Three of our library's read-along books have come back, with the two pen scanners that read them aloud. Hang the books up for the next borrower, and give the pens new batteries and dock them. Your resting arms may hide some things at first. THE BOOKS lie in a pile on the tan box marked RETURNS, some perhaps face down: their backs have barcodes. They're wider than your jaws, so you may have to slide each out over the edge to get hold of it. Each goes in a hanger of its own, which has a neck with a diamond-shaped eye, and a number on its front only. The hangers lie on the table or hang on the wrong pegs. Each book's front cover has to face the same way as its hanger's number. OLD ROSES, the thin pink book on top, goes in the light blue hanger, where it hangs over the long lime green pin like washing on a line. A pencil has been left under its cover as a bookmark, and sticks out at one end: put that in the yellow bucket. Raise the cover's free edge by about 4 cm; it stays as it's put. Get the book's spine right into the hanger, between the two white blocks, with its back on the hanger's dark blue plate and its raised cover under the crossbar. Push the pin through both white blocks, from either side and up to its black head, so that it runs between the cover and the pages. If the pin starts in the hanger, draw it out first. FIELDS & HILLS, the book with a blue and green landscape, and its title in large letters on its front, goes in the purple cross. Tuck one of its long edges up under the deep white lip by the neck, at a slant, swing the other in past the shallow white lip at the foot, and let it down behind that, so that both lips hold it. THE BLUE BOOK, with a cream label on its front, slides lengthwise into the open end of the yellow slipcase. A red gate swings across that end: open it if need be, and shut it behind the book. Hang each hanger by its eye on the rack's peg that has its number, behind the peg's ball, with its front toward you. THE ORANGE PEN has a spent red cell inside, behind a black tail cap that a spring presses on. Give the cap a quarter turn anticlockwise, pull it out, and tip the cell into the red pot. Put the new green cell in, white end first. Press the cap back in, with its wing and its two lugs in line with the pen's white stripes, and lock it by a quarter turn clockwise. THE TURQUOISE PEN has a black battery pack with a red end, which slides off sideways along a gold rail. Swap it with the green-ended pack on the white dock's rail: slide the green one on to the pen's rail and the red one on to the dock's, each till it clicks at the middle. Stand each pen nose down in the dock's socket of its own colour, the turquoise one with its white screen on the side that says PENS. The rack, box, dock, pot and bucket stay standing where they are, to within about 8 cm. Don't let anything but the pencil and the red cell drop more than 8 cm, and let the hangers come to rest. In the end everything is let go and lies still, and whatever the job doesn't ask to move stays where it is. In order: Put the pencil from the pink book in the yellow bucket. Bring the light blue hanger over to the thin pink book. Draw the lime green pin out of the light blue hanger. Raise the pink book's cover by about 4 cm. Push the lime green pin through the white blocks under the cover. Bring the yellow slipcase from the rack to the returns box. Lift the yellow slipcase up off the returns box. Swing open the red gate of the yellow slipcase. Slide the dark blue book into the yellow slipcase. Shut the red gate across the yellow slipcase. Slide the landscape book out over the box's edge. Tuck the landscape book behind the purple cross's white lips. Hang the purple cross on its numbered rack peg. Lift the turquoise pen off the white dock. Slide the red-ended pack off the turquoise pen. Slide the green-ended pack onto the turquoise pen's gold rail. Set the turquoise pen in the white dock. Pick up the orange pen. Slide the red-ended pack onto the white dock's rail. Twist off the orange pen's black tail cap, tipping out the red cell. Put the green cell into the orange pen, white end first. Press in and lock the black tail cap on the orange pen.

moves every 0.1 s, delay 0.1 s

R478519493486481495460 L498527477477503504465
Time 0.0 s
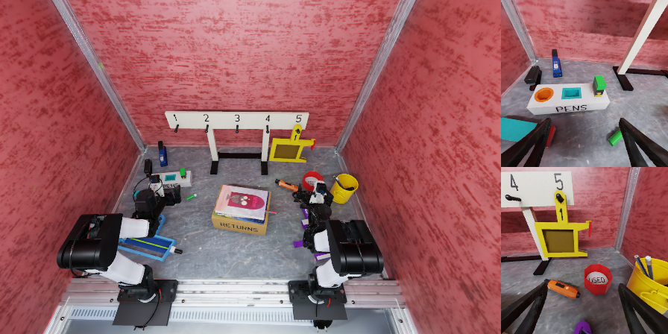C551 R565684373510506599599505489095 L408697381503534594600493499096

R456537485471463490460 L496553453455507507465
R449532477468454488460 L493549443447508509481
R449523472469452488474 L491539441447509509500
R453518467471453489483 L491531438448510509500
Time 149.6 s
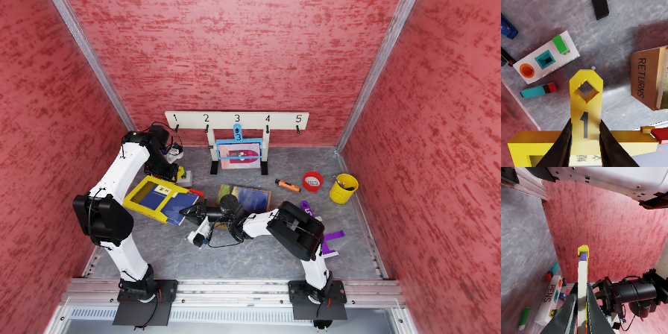C551 R436670334400498502502400508008 L420673372506599513593499463034

R482505508
R485504507
R486504506
R488504505
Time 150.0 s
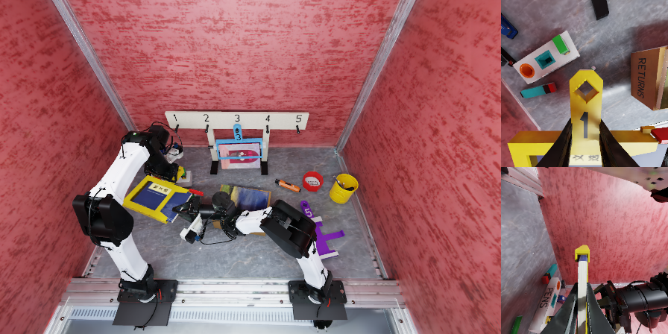C551 R430670336400498502502400508008 L420673372506599513593499463034

R490504504
R491503504
R491503504500500500492
R490502505
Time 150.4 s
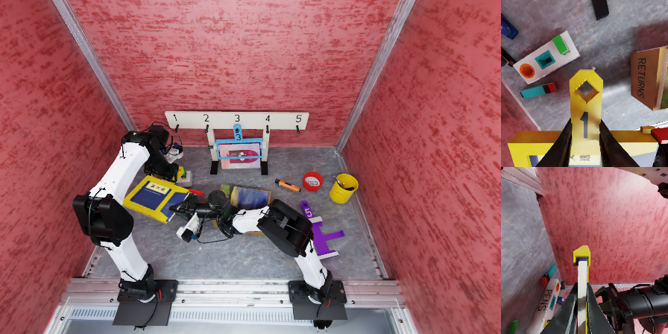C551 R427670337400498502502400508008 L420673372506599513593499463034

R490502504500500501492
R493502503
R496502502
R498502501
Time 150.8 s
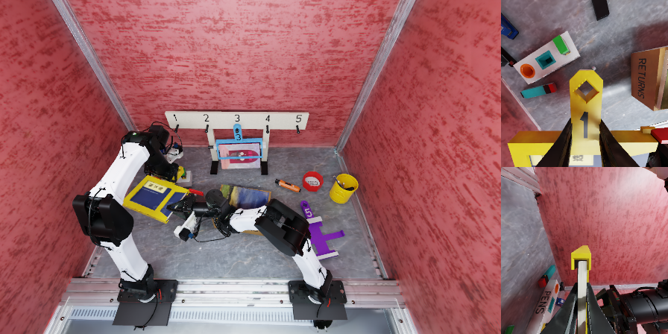C551 R425670338400498502502400508008 L420673372506599513593500463034

R498502501
R498502501
R499501501 L501501498
L502501498
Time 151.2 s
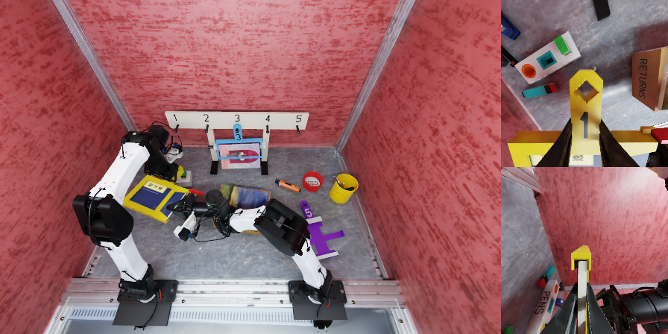C551 R424670338400498502503400507008 L420673373505599514593500463034

L502501498
L502501498
L502501498
R501500500500500500534 L502501498
R503500499500500500534 L502501498
R503501499500500500525
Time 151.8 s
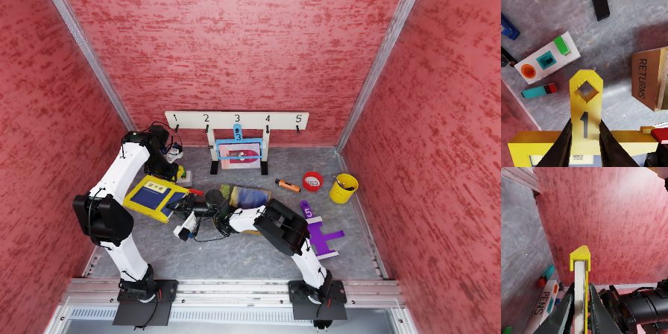C551 R424669339400496502504400507028 L420674372506599513593499463034

R504507499 L498499501
R504509499498500497500 L497498501
R503511499498500496500 L496498501
R503511499497500496500 L497498501
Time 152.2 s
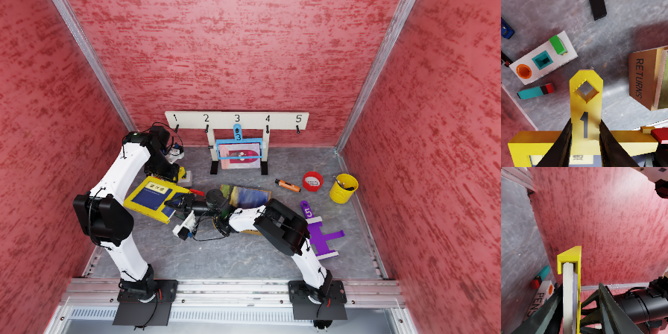C551 R424667339400494502506400505041 L421674372507599513593498463034

R503512499497500496500 L497498501
R503511499497500496500 L497498501
R503511499497500496500 L498498501
R503510499498500496500 L498498501
R503507499498500497500 L499498501
R502501500 L499499501
